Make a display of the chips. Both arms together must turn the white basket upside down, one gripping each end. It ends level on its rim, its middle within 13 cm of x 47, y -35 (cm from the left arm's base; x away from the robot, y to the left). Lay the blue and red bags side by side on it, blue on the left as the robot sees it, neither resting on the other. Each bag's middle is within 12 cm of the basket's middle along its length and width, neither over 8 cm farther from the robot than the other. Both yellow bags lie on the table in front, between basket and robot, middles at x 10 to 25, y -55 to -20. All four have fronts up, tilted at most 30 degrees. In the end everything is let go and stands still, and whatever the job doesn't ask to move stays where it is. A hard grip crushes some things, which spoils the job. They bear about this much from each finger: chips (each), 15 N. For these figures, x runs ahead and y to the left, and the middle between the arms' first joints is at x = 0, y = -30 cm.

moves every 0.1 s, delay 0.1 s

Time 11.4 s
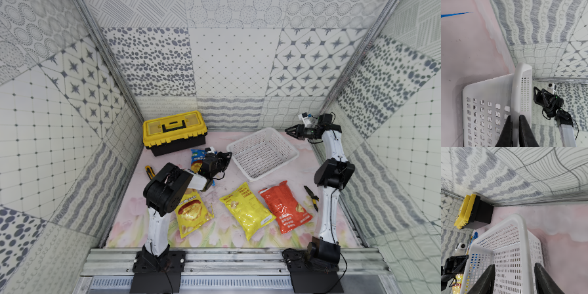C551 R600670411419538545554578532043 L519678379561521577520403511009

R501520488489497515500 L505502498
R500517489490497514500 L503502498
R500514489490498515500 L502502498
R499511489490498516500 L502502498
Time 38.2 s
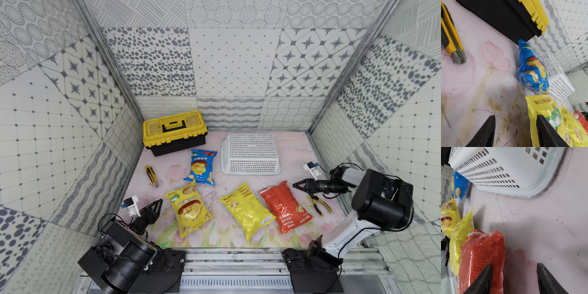C551 R597690336423557529563570532049 L432686317539520590566426488048

R501498503 L498499501
R501498502
R501498502
R501498502
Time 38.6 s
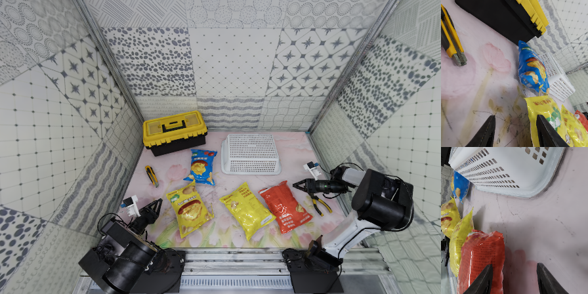C551 R597690336423557529563570532049 L432685318538520590567427488048

R501499502
hold
hold
hold
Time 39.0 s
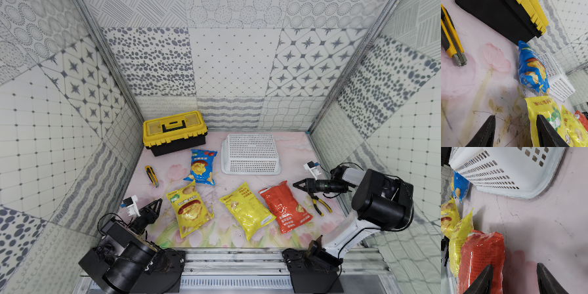C551 R597690337423557529564570533049 L432685318538520590567427488048

R497501502495503504500
R495503503489507508500
R492505504483510511500
R490508503479512514500
R486509503476511516500
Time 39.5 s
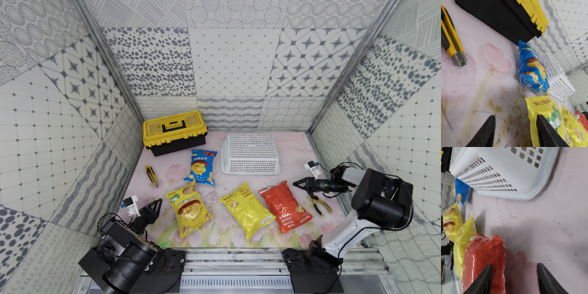C551 R597690338422555529562574525049 L432685318538520590567427488048

R483508504476511517500
R477506506477509518500
R472504505477507519500
R469503506482503517495
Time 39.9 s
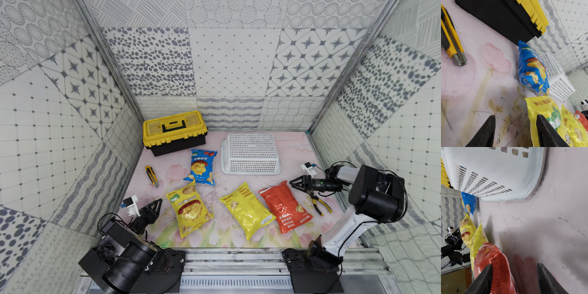C551 R592692339417550526552585504049 L432685318538520590567427488048

R468503505487499514495
R477502503491499510495
R487502501493500507495
R494502500494502505495
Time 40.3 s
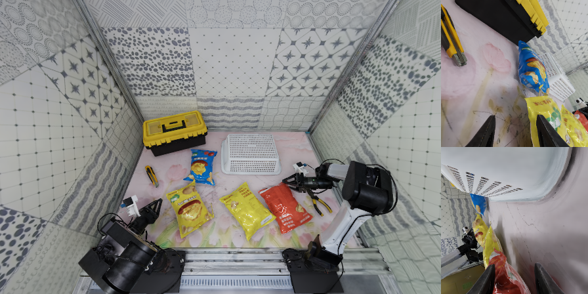C551 R584692341412543520543590497042 L432685318538520590567427488048

R497503499495502504495
R497503498495502503495
R497504498495501503495
R497504498496501502495
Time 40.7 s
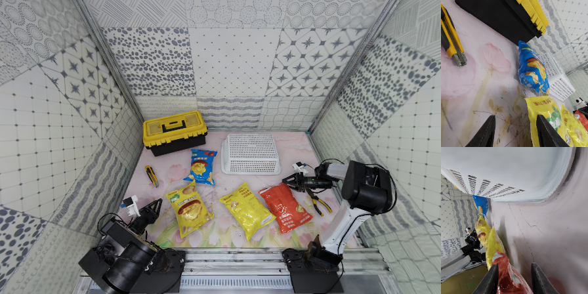C551 R584691341411541520541591495035 L432685318538520590567427488048

R498504498497500502495
R498501498498500501495
R498501498499500500495
R499501498500499499495
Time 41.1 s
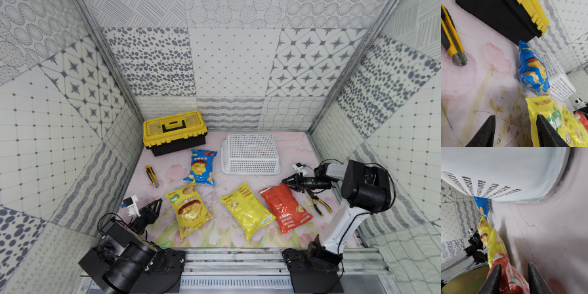C551 R583692341410539520539592491027 L431685318538520590567427488048

R499501498500499499495
R500501498500499499495
R500501498500499499495
R500501498500499499495
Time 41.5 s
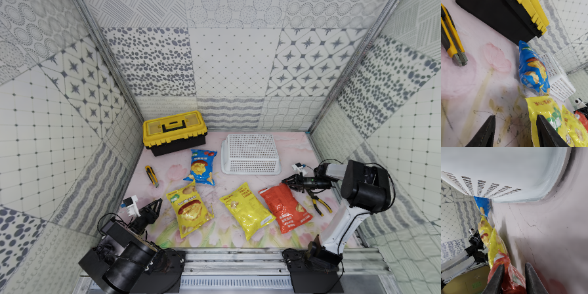C551 R583692341410539520538592491022 L431685318538520590567427488048

R500501498500499499495
R500501498500499499495
R500501499500500499495
R500501499500500499495
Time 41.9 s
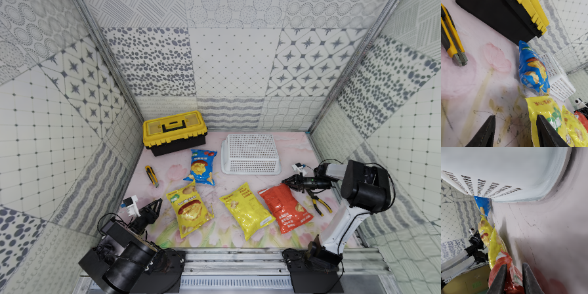C551 R583692341410539520538592491015 L431685318538520590567427488048

R500501499500500499495
R501501500500500499495
R501500501501500499495
hold
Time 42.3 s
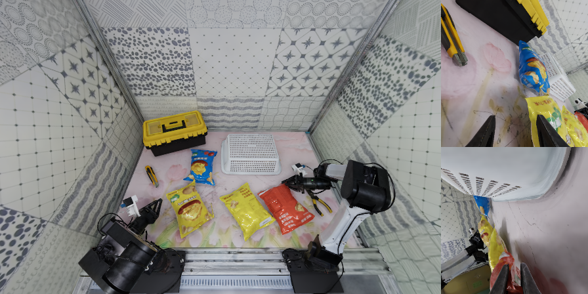C551 R583692341410539519538592491011 L431685318538520590567427488048

hold
hold
hold
R501491501
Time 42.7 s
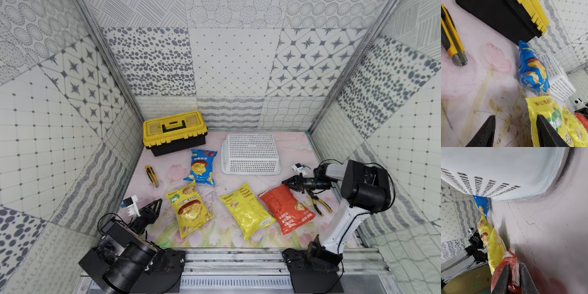C551 R583692340410540519539592491010 L431685318538520590567427488048

R501482501
R500467501
R500455501501502500500
R500446502
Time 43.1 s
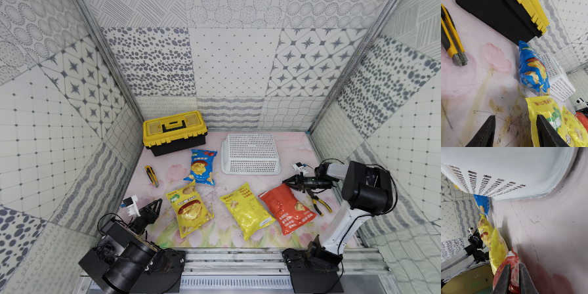C551 R583689340411541519540591492008 L431685318538520590567427488048

R500442502500503502500
R500442501499503503500
R499442498497504504500
R498457497496504504500
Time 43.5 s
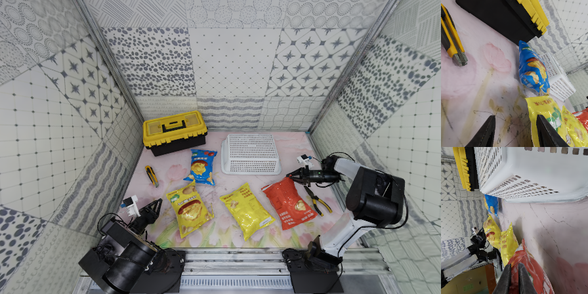C551 R584672342412543522543590497007 L431685318538520590567427488048

R498471497495503505500
R498484498495503505500
R500489500496503505500
R500490501497503504500
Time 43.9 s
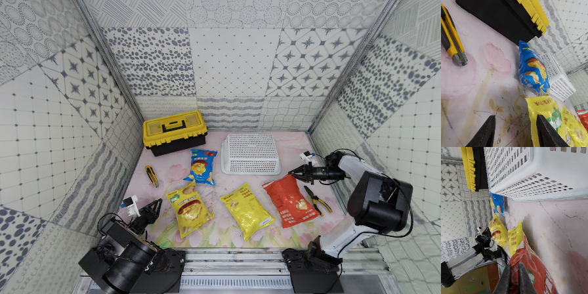C551 R583667341412543522543590495007 L431685318538520590567427488048

R500490501498502504500
R499490502499502504500
R500491502500501503500
R499494502
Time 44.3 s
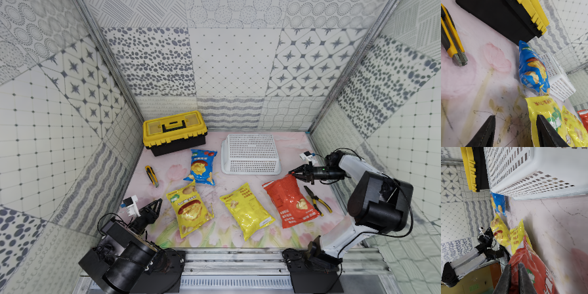C551 R583666340412542522541591493007 L431685318538520590567427488048

R499496502
R500498501
R500500501
hold
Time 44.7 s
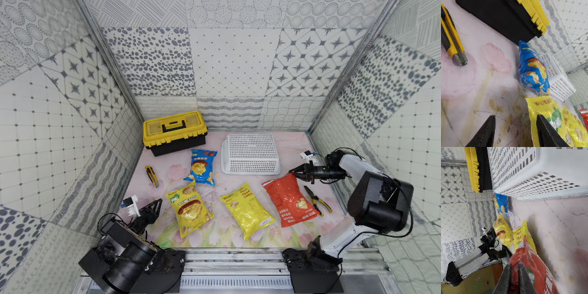C551 R583665341411540522540592492007 L431685318538520590567427488048

hold
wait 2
R501516501
R501531502499499500500
R501531502
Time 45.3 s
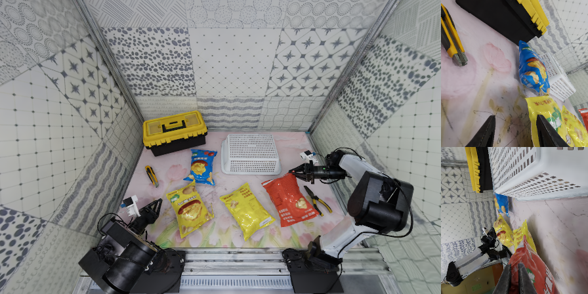C551 R583666341411540523539592493007 L431685318538520590567427488048

R501540499
R500543498499498500500
R500539498
R500544498
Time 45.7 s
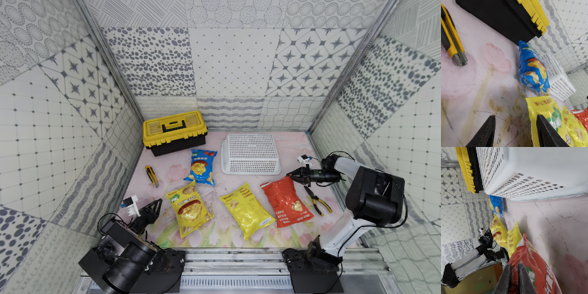C551 R583677341410539521538592489007 L431685318538520590567427488048

R500546498502498499500
R500545498503497498500
R500543499503497498500
R500530498503497497500
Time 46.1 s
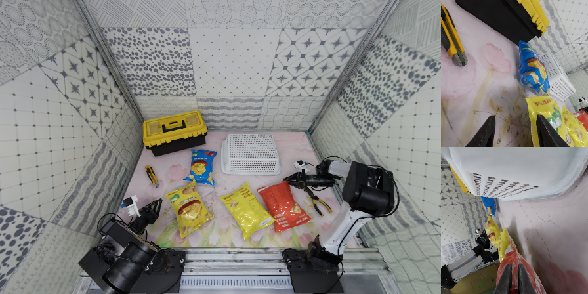C551 R583687341410538520536592488006 L431685318538520590567427488048

R500519497503498497500
R500512496503498497540
R499511496502498498540
R499510495501498498525
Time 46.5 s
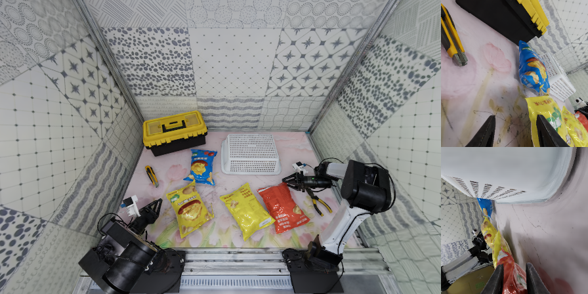C551 R583690342410538520537592489045 L431685318538520590567427488048

R499510495501498498505
R499509495
R500508496
R500506498
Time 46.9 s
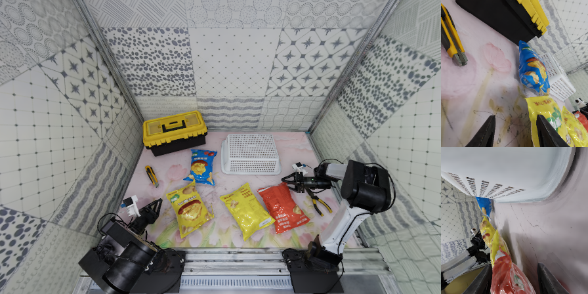C551 R583691341410538520537592491050 L431685318538520590567427488048

R501504499
R501503499
R501501499
R510500497500502497500
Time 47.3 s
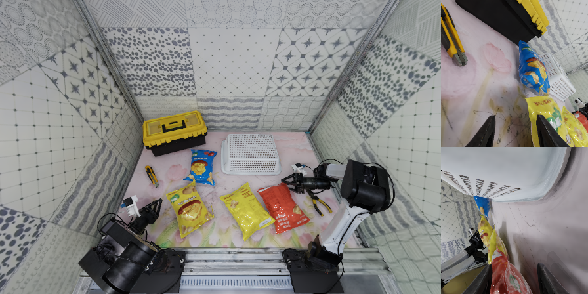C551 R583693341410539519539592491050 L432685318538520590567427488048

R519499495500504496500
R524498494504504493500
R524495495507502491500
R518492495510498490500
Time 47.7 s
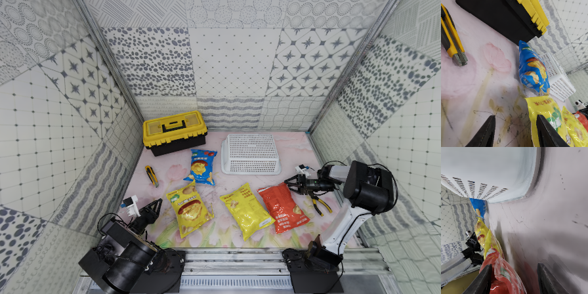C551 R588694340412543523541590490050 L432685318538520590567427488048

R515490498513496489500
R512489498514495489500
R510489498514495490500
R509489498514494490500
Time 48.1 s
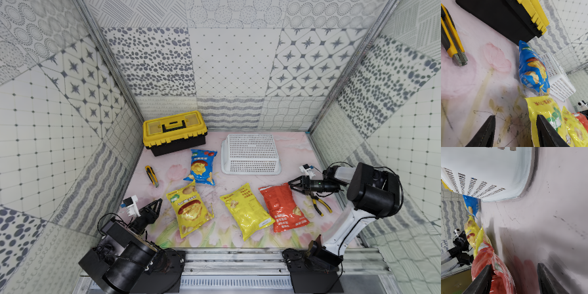C551 R593694338416549525551586502050 L431685318538520590567427488048

R508489499514494491500
R507490499514494491500
R507489499514494491500
R506489499515493491500
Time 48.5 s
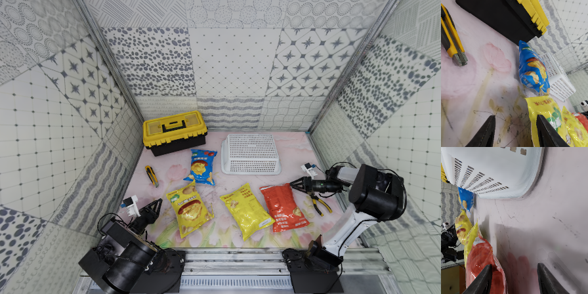C551 R595693338418552526556582513050 L431685318538520590567427488048

R506489500515493491500
R506489500515493491500
R506489499515493491500
R505490500512495493500
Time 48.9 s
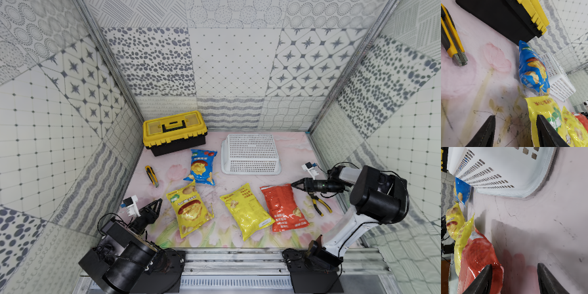C551 R596693337420554526560575527050 L431685318538520590567427488048

R504491501508497495500
R503492501505499497500
R502491501504500498500
R502491502504500498500
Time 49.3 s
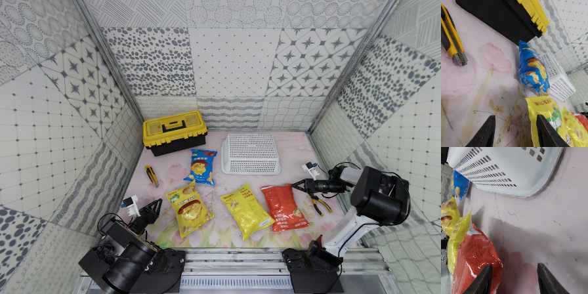C551 R597692337421556527562572533050 L431685318538520590567427488048

R502491502503500499500
R501492502503500499500
R501495501
R500496501
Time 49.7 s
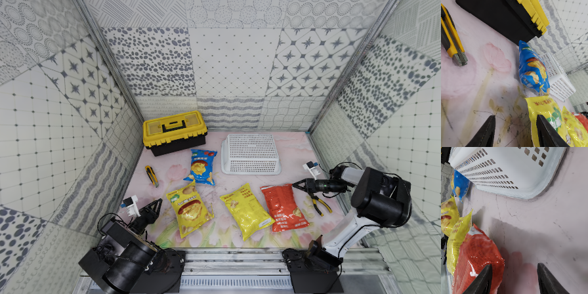C551 R597691337422556528563570535050 L431685318538520590567427488048

R500498501
hold
hold
R498492496502506498500
R496486491504511495500
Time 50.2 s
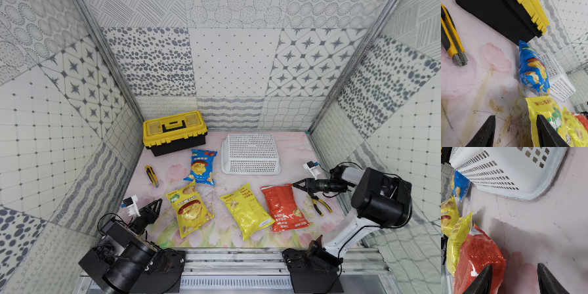C551 R597690337422556529563569536050 L431685318538520590567427488048

R496486487505516497500
R500490491505519499500
R508502497504520504500
R511507500503519508500
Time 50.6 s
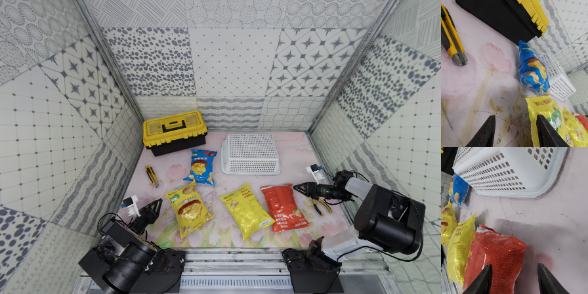C551 R595686331430558541570564530050 L431685318538520590567427488048

R512505504503515508500
R510502506504511507500
R508500506505509506500
R507501503505508506500
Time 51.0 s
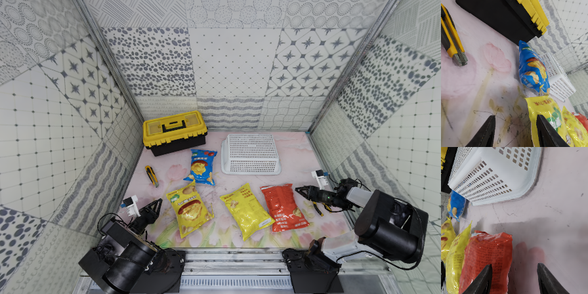C551 R599688330434554552570568519050 L431685318538520590567427488048

R506502501504508506500
R506501502504507506500
R504500503504505504500
R503499504503503503500
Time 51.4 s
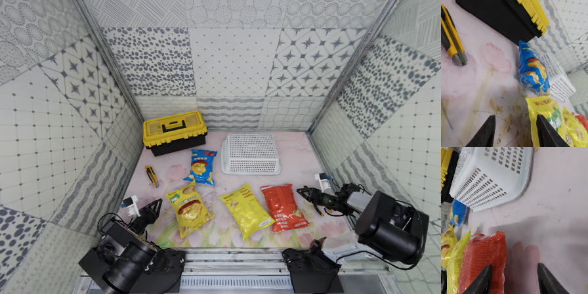C551 R601690329436550558568572514050 L431685318538520590567427488048

R501498504503502502500
R500498503502501502500
R500499503502501502500
R499499502502501502500
